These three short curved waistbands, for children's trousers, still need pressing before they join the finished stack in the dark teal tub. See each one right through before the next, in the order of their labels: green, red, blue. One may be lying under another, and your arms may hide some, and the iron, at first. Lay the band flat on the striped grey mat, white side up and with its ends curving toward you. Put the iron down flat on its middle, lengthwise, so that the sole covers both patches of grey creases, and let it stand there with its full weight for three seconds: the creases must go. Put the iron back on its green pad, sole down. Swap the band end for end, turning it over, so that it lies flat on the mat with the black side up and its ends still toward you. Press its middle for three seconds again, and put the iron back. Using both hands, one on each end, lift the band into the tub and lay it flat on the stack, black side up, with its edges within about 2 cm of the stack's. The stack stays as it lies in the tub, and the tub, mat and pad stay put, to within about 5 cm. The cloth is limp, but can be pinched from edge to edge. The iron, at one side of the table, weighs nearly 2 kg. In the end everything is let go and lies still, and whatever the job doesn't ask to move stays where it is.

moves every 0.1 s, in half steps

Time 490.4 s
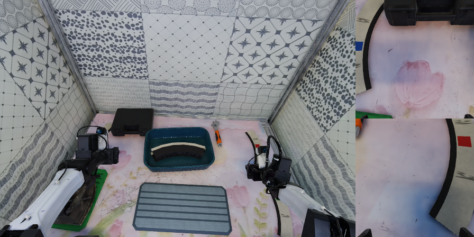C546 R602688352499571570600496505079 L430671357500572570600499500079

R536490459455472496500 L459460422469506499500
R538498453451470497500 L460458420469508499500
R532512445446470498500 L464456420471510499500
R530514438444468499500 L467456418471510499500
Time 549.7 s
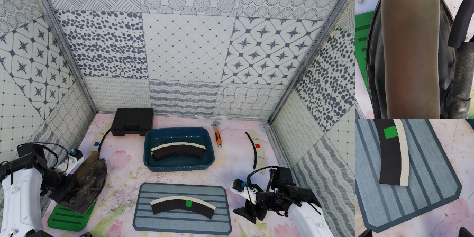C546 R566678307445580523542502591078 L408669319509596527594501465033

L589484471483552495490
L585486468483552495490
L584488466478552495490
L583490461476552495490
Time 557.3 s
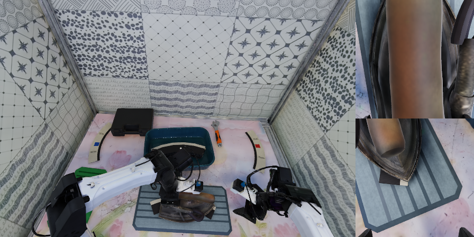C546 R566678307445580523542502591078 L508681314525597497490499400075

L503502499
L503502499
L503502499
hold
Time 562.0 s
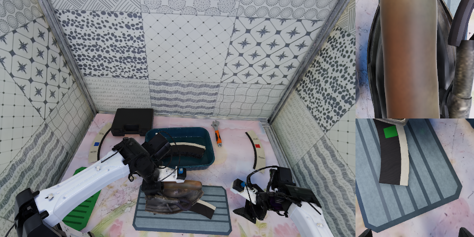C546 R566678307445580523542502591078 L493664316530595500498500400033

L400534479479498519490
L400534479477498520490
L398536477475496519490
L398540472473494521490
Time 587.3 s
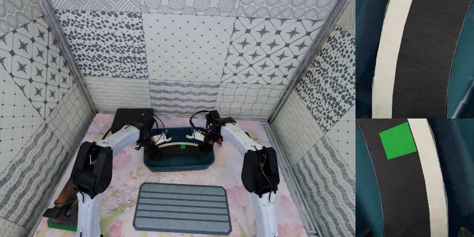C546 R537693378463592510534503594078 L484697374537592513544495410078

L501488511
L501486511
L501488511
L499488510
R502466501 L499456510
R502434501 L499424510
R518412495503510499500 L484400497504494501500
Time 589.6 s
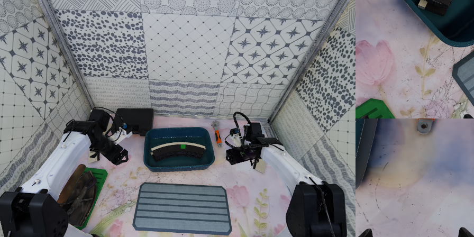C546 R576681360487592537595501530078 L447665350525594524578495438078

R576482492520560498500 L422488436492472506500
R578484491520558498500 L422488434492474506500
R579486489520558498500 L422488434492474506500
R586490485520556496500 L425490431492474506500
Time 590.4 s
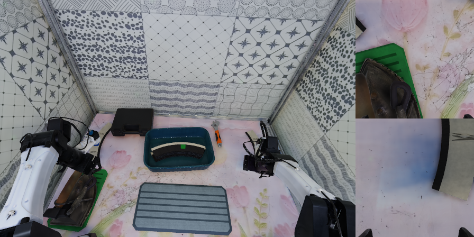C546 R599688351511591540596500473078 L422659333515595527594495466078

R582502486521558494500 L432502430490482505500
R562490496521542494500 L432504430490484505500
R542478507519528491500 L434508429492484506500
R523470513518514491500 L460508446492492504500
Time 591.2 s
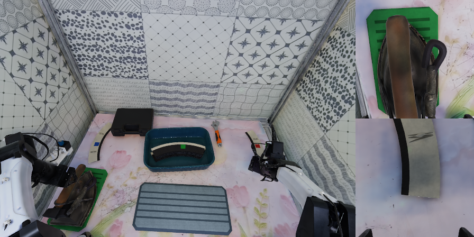C546 R608689349521588543589501454078 L403660320507596526599497484078

R507486504506504495500 L485508468495496503500
R504496501 L488508471495496503500
L485508468496494501500
L484506470496496501500
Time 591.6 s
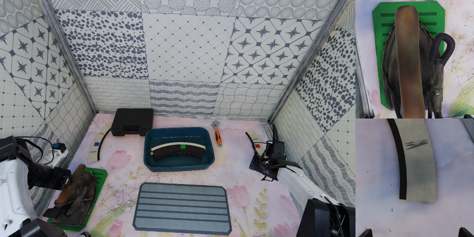C546 R609687350524586544588500452078 L400660318506596526599497487078

L488506471496496501500
L491506474496496501500
L491508474496496501500
L491508474494496500500
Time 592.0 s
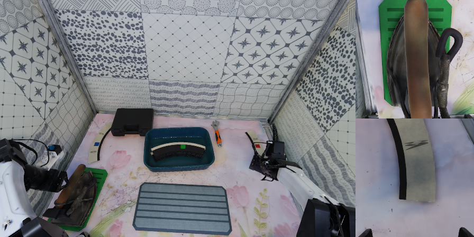C546 R609687350524586544588500452078 L398660316505596526599498489078

L496508478
L502508482
L503508482
L503508484
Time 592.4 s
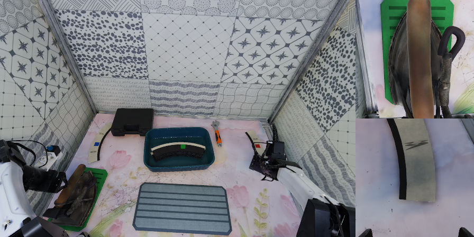C546 R609687350524586544588500452078 L397660316505597526599498490078

L503508484
L502506486
L502504488
L502500492
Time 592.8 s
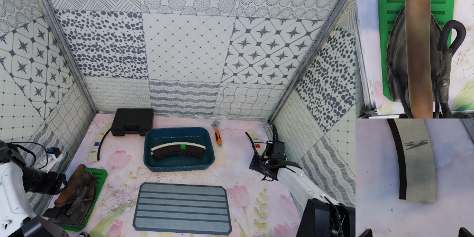C546 R609687350524586544588500452078 L397661314505597523599497490078

L501498496
hold
hold
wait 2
R508512513 L503514499
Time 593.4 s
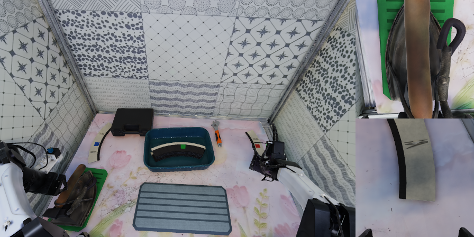C546 R609687350524587544588500452078 L397661314505597523599497490078

R516524524 L504530495502498501500
R524538543 L505550491502496501500
R534538559506498500500 L500558492503494503500
R527516555511496499500 L493538502505496504500
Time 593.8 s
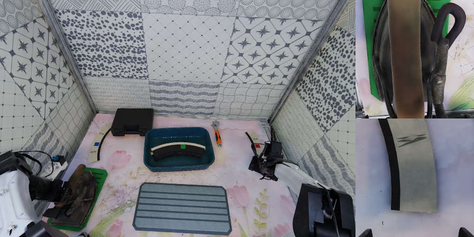C546 R612696353523589539587499451078 L401669309507598520599494491078

R524510556511494497500 L487534507506496506500
R521508553511494497500 L486532512508496507500
R521514555511494497500 L489538507506496506500
R517512539509496499500 L491526510505496504500
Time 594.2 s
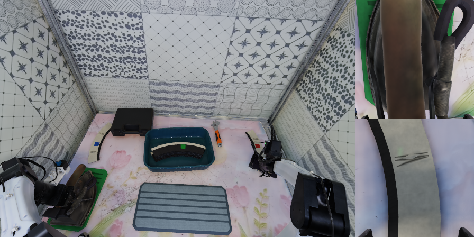C546 R614700358523588541587500451078 L401675309507598521600495492078

R510510528507494498500 L488518513505498506500
R509506526509494499500 L488518513505498504500
R507510525508496496500 L490520512505498504500
R506512521507496498500 L491520510
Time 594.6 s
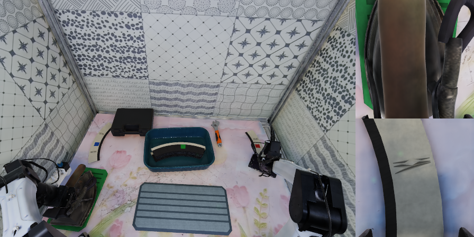C546 R615702360523588542587500451078 L401678309506597522600496492078

R505514516505496497500 L491516510505498504500
R504516514504496499500 L491514510505498504500
R503518511504496499500 L491514510
R501518509 L491512510
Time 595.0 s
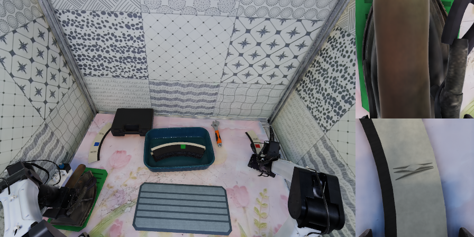C546 R616704361523587543587501451078 L400681309506597522600496492078

R503514505 L491508510
R501512503 L493504510
R500510500 L493502508
R501512498 L493502508
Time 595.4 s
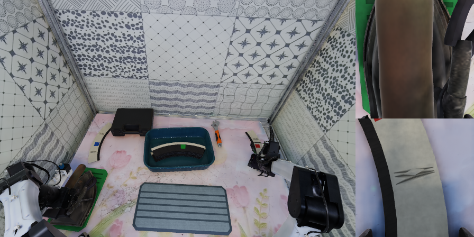C546 R616704362524586544587501451078 L400682309505597523600497492078

R499512497 L496502507
R499512497 L496502507
R501510498 L496502505
R499510496 L496500505
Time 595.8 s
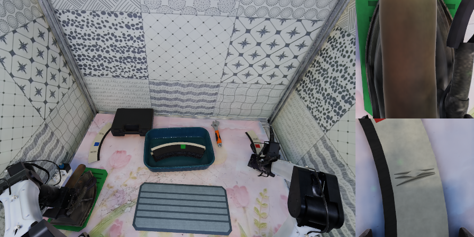C546 R616705363524586545588501452078 L399682310504597524600498492078

R500508494
R498508493
R498508493
R498508493
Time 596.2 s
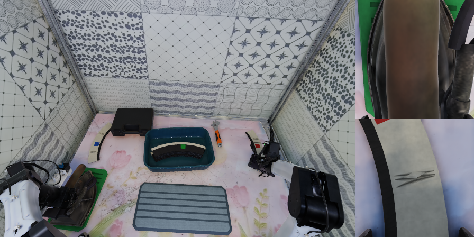C546 R616705363524586546588501452078 L399682310504597524600498493078

R498508493
R498504493496500501492
R498498493496500501492
R498498493496500501484
R499500491496500501484
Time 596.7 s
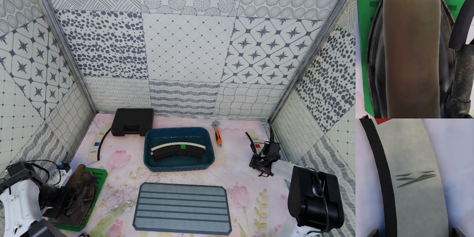C546 R616705363524585546588501453066 L399682310504597524600498493078

R499500491496500501484
R498500493496500501484
R499466496496502501484
R500434500496502501484
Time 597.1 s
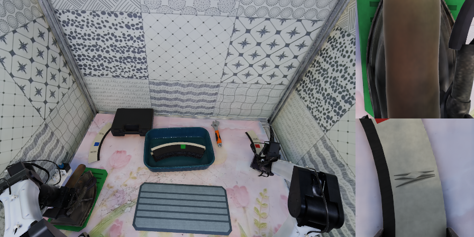C546 R616704362523587544588501453055 L399682310504597524600498493078

R500390506498492499492
R501346517506482495492
R503356524514482494492
R502344528517478493490
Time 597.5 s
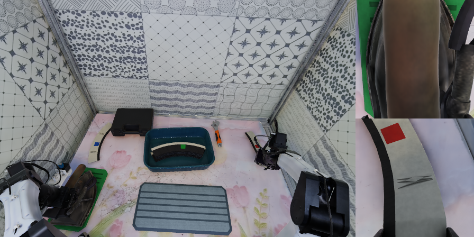C546 R617691363521588543591499458055 L399682310504597524600498493078

R497346522513474493490
R498328527513470493490
R497352522515476492490
R495346517517474493490
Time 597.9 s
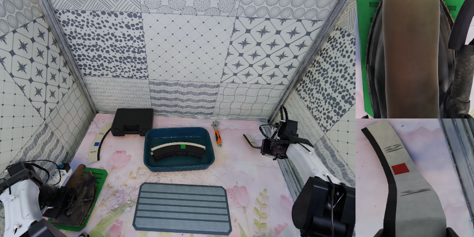C546 R618675366517587546595499468055 L399682310504597524600497493078

R493344510513472493490
R495322517514468494490
R497354518514476494490
R490374512510474495490
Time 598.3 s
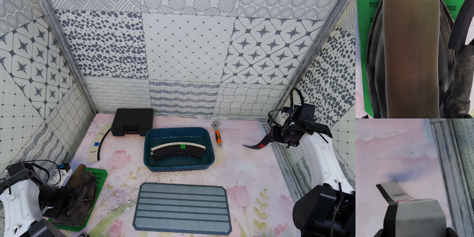C546 R618651369513583554598497481055 L399682310504597524600498493078

R488388505501472496490
R492406506503478497490
R491426501508486496490
R487460489504492499490
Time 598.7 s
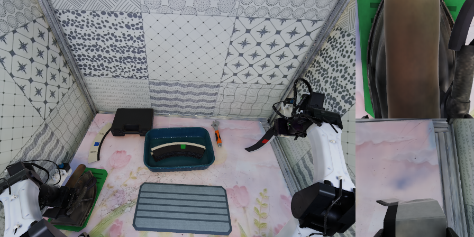C546 R618643370509585552599496489055 L399682310504597524600498493078

R489470495506494500490
R492464504511496499490
R495460509513496498490
R497460510513498498490
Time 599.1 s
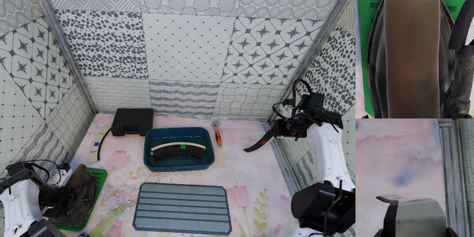C546 R617642369507585552600497491055 L399682310504597524600498493078

R498466508511498497490
R499478504509500499490
R499486502507500498490
R499486502
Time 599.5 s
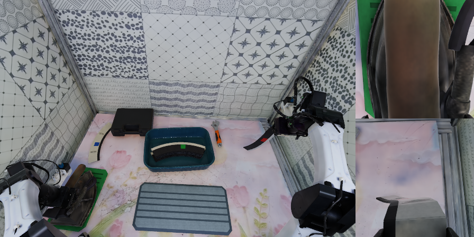C546 R617640370507584554600497492055 L399682310504597524600498493078

R500488500
R499492497
hold
R499506497
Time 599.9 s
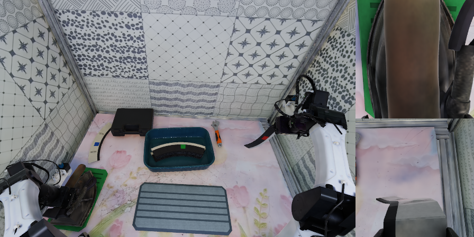C546 R617638370508582557600496492055 L399682310504597524600498493078

R500510500
R500508500
R502504501
R502504501
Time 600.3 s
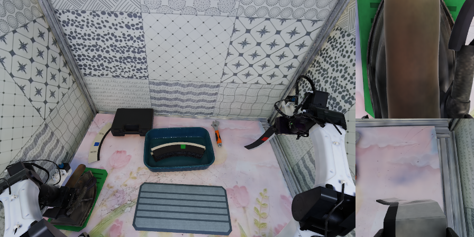C546 R617638370508582556600496492055 L399682310504597524600498493078

R500504500
hold
R500504500
R502504501
R478504483498492499490
R454504465501484498490
R435500448501478496490
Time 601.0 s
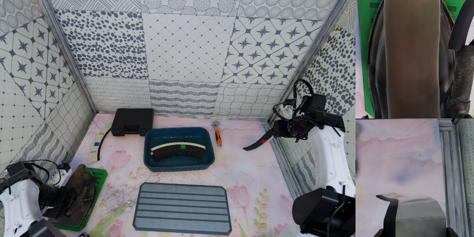C546 R616641368507584554600496493055 L399682310504597524600498493078

R419482445508472494490
R420470454513472493490
R421478457511472493490
R426488456508472494490
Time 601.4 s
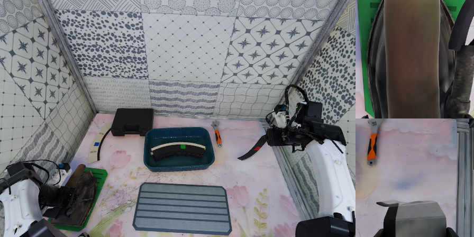C546 R602639357502582557600493507055 L399682310504597524600498493078

R427494458506472495490
R426494454506472495490
R425492453508472496490
R426494454506474495490
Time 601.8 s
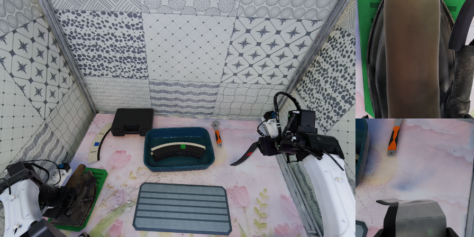C546 R591639348496581559598491520055 L399682310504597524600498493078

R424492455506474495490
R424494455506474495490
R428500456504474495490
R430500457504476493490
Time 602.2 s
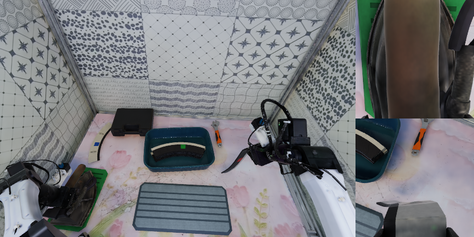C546 R578638341487579560593489534055 L399682310504597524600498493078

R429500459503478490490
R431502460502478492490
R432502462502480492490
R434502465502484492490
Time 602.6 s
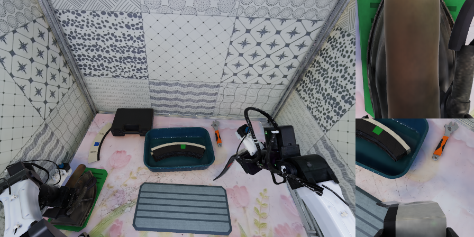C546 R565638334480578560586485548055 L399682310504597524600498493078

R433502466502484494490
R432504470502486494490
R433504473502486494490
R434502477502488494490
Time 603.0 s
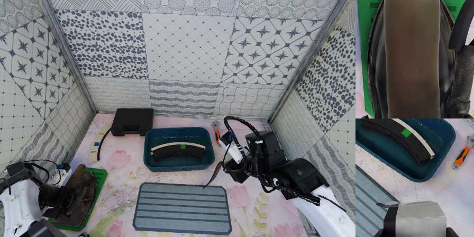C546 R551638328473578557578483560055 L399682310504597524600498493078

R430500482504488495490
R426502487504488493490
R427500494506488494490
R423496497506488495490
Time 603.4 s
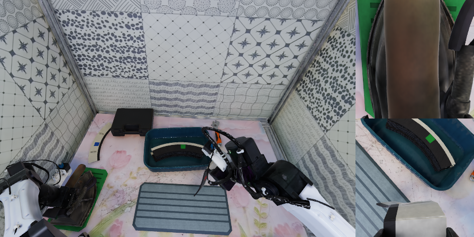C546 R539640323469579553569480570055 L399682310504597524600498493078

R422488501509488497490
R420482500509486499490
R416482501511486499490
R414482500511486499490
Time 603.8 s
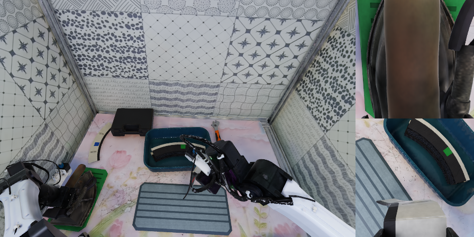C546 R526641320465579550559477577055 L399682310504597524600498493078

R416484499511486499490
R415484498509484499490
R412482500509484499490
R412482500509484499490
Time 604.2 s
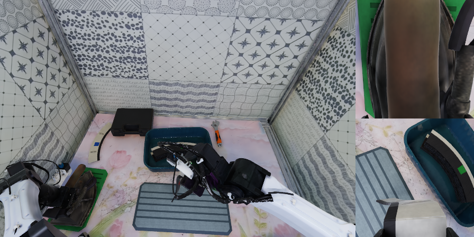C546 R514641318462579547551475582055 L399682310504597524600498493078

R411486497511482499490
R412488493511480499490
R412488493511480497490
R408486494509478497490
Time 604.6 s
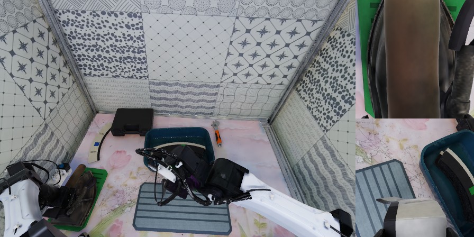C546 R499641315457579544540473588055 L399682310504597524600498493078

R406488493509478497490
R412492493509478497490
R412498487508476496490
R408498486508474496490
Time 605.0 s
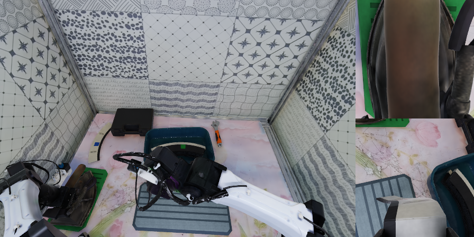C546 R486641314454578541529470591055 L399682310504597524600498493078

R408498486508474496490
R409502482506474494490
R410506478504474493490
R413508477504474493490
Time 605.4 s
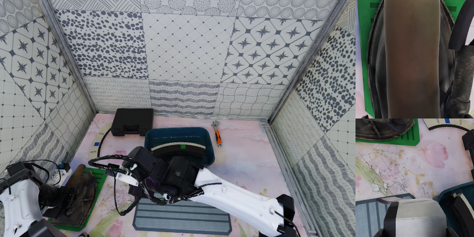C546 R471640313449577538518467593055 L399682310504597524600498493078

R426528481502480492490
R440544485500488492490
R493544489500494492490
R532532491501496496490
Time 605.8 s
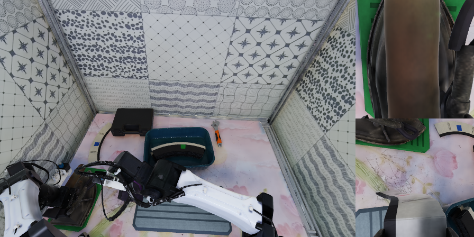C546 R465647311451580534511467594055 L399682310504597524600498493078

R568518492
R583486497505498506490
R582470500505498512490
R578472506507500513490
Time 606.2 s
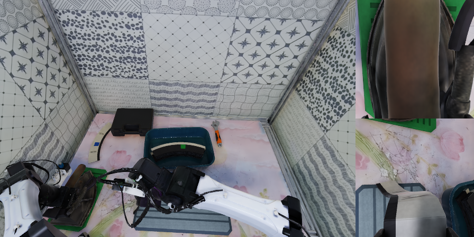C546 R477650308452581533509467594055 L399682310504597524600498493078

R579486504505498510490
R575494501504498508490
R575500501503498505490
R573502500503498505490
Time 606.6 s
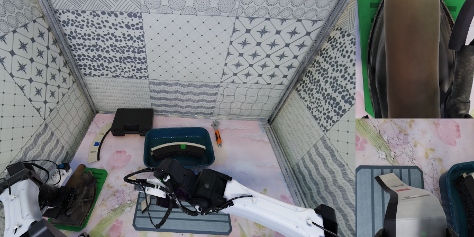C546 R492651308451580534511467594055 L399682310504597524600498493078

R569518501498500506490
R565534501494504506490
R549540503492506506490
R546544502490508505490
